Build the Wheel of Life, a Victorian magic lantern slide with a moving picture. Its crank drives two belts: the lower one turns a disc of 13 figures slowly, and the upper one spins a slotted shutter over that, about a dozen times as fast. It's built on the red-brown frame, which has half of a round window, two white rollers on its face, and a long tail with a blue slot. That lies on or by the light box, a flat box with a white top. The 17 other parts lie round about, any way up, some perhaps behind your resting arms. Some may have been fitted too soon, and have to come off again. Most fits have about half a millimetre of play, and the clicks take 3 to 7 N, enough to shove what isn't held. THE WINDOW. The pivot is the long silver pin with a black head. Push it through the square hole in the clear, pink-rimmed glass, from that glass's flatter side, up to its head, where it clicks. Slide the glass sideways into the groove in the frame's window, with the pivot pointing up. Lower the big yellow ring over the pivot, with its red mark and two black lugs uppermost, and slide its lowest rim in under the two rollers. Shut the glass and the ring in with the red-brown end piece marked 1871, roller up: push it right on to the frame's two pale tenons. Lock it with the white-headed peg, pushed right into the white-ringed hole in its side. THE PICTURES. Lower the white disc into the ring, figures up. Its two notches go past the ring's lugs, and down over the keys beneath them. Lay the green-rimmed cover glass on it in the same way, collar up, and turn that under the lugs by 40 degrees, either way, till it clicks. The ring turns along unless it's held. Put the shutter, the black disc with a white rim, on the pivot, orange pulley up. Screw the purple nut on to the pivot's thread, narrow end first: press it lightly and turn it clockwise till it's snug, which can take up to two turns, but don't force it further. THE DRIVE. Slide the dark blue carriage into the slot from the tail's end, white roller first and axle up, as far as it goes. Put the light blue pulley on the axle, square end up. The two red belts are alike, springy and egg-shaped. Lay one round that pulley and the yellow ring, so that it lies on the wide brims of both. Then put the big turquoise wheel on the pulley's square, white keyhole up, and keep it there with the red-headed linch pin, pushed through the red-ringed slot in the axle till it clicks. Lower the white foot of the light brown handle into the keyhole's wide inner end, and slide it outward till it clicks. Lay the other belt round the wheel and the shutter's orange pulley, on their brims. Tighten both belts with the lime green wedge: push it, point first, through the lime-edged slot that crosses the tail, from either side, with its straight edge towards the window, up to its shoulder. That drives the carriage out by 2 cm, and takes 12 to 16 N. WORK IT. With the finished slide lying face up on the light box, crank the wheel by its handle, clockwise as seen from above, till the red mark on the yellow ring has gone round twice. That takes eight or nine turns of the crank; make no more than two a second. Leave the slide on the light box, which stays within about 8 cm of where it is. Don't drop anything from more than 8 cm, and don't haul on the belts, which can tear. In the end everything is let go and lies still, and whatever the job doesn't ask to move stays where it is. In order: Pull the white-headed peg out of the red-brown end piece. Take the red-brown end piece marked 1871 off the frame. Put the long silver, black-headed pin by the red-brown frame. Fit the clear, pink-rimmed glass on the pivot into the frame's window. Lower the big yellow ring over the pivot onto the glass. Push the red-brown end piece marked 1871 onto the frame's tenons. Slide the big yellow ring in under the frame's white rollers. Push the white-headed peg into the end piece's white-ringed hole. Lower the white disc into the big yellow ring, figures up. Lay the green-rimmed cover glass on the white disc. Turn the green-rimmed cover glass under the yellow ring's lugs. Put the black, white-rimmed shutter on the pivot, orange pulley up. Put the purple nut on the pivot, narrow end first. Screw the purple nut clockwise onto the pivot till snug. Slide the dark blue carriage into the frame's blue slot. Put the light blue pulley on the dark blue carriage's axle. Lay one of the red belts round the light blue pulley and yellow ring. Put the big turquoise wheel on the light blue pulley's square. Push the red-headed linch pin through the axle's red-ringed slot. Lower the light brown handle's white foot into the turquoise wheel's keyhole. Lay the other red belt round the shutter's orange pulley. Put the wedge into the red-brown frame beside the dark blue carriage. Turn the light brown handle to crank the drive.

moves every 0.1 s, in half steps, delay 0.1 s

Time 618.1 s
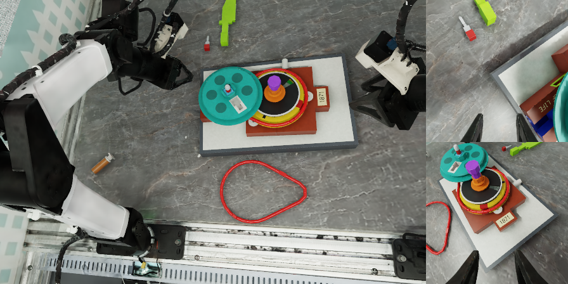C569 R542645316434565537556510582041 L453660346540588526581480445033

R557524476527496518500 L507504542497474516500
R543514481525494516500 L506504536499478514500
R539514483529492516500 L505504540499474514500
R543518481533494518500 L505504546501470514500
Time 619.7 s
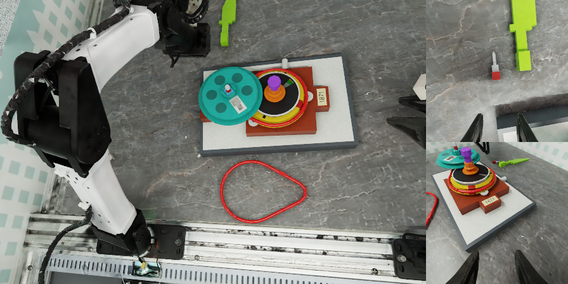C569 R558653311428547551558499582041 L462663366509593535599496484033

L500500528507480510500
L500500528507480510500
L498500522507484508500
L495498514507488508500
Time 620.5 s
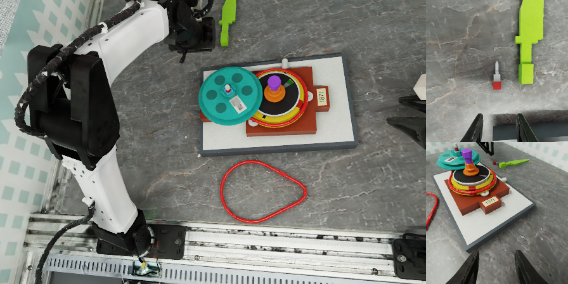C569 R558652311428546552558499582041 L463664369503593537600499492033

L497498510504496506500
L498498506
L498498504
L498498504
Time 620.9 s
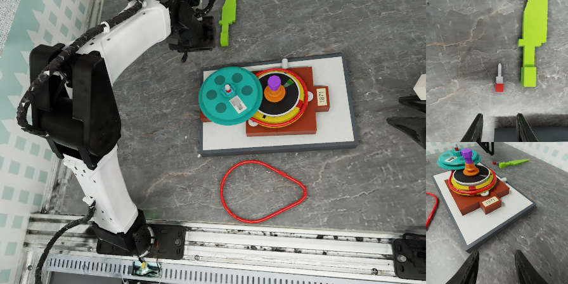C569 R558652311428546552558499582041 L462664369500593538600502494033

L500498504
hold
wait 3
L501520512
L501536520
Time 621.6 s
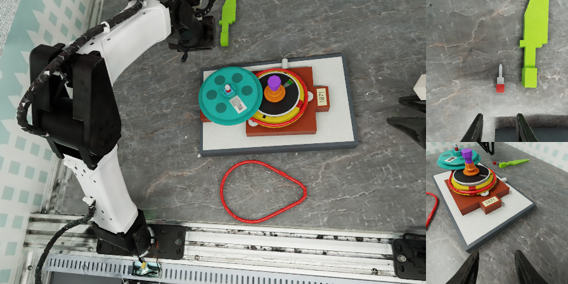C569 R558652311428546552558499582041 L462664370500592538600502494033

L502546524502502498500
L499540520
L499528518
L501520514
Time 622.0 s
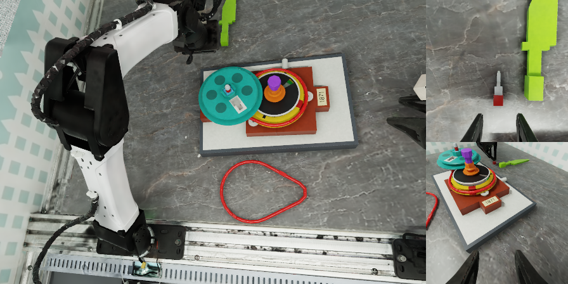C569 R558653311428546552558499582041 L463671373500592538600502494033

L499522510
L499524508
L496524506
L496522506
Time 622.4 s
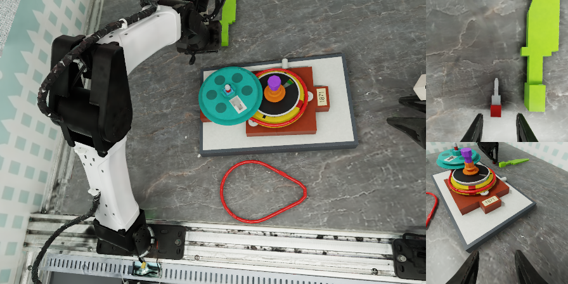C569 R558653311428547552558499582041 L464674374500592539600502494033

L496520506
L494514506
L494508504
L494504502
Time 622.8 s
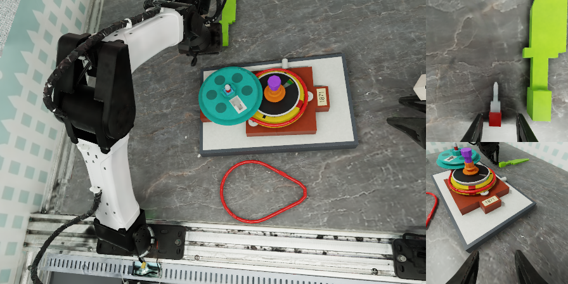C569 R558653311428547552558499582041 L464676375500592539600502494033

L496502502
hold
hold
hold
hold
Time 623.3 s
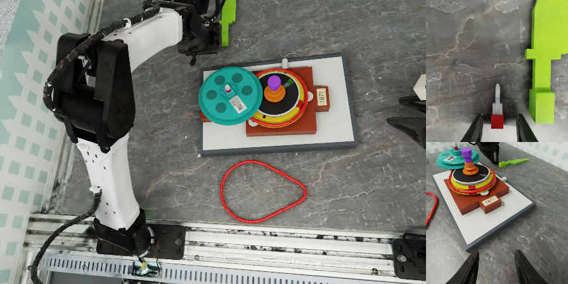C569 R558653311428547552558499582041 L463676376500592539600502494033

L502502498
L502502496
hold
hold
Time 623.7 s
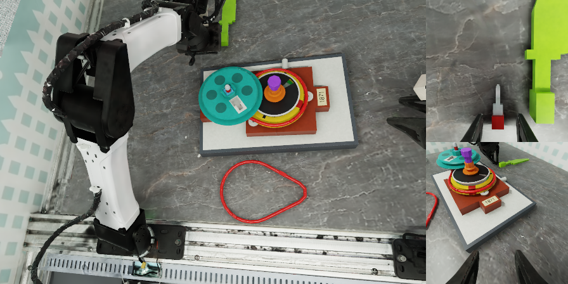C569 R558653311428547552558499582041 L463676376502592539600501493033

hold
hold
hold
hold
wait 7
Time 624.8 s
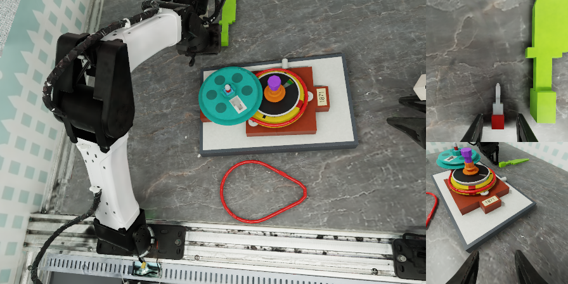C569 R558653311428547552558499582041 L463677375501592539600501493033

hold
L500498500500500500467
L500498500500500500467
L500498500500500500487
L500498502500500500489
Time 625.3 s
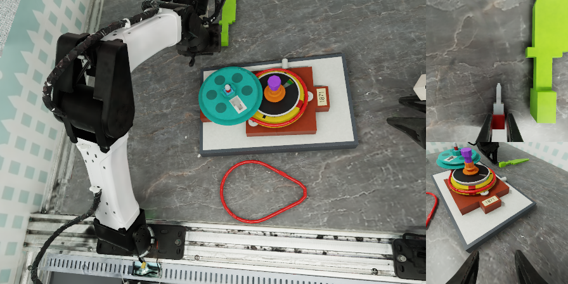C569 R558653311428547552558499582041 L463677375501592539600501493012

L500498500500500500489
L500498500500500500489
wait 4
R481512509495486492508 L497476490496498502490
R463522519493472482508 L495454478492496505490
R452524529493464478512 L497430462492492505490
R452514535497462478508 L499408452496488504490
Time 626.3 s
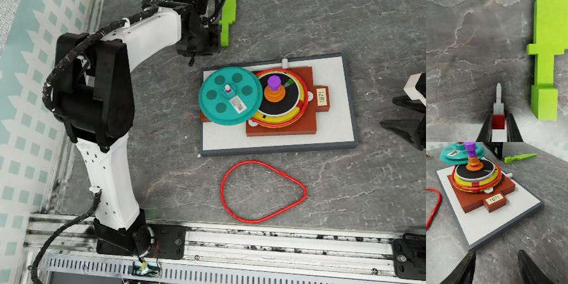C569 R553656313425552541549501587053 L462676373500594534600502494011

R464508531499470482500 L503400458504486502490
R466510526499472484506 L511398453508486501490
R464512525497472484506 L508412443506486504490
R460514527497470484500 L503428434502486506490
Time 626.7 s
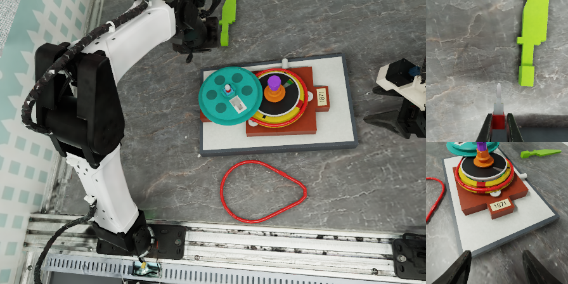C569 R547657317424559529535499594062 L465661367499593537600502498011

R458512529497470484505 L505434425502488506490
R458514529497470484505 L507434423504488506490
R460514527497470484500 L507436425504488504490
R460516525495470484505 L509440425506488504490
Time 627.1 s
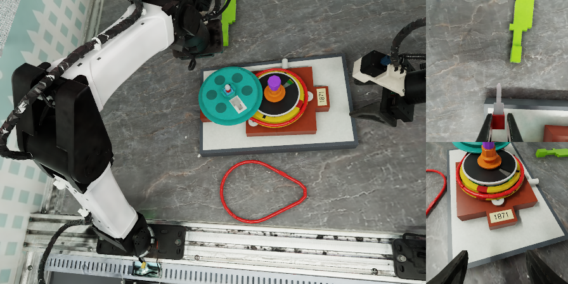C569 R541658323425564517520498598067 L468652356497592538600503501012

R459518523495470484505 L509446421506490504490
R459518521495470484500 L507454419506490506490
R475516510495478488500 L510456417508492503490
R488512501495486492500 L511460419510494503490
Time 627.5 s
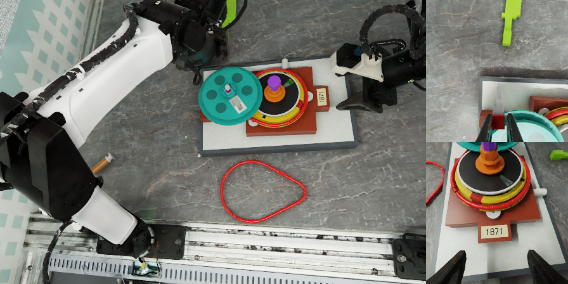C569 R534660328428569506506497600071 L473645344497591541600502502012

R497510492496494494500 L509464421508494503490
R498508494496496496500 L509474419510496503490
R498506500 L508482417510498501490
R496506500 L506490415510498501490
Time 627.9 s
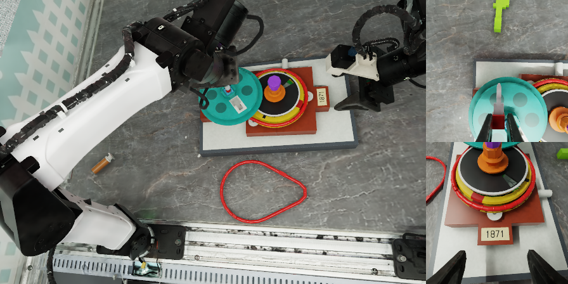C569 R535661327429570504505499600071 L477642331499590545600501499012

R496504500 L507498427510498501490
R496502500 L504504444510498501490
L499512456508498503490
L498508468510496501490
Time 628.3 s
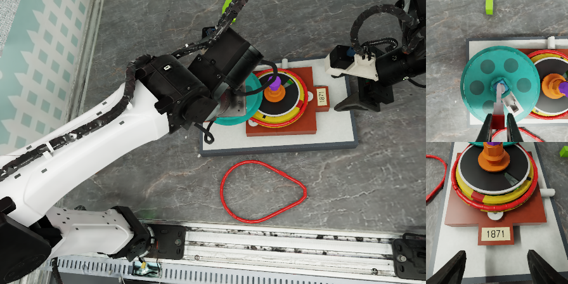C569 R534661327429571503504499600071 L480643319501589546600502495012

L501502478512496499490
L499502490512496499490
L498504500510496499490
L497506508510496499490
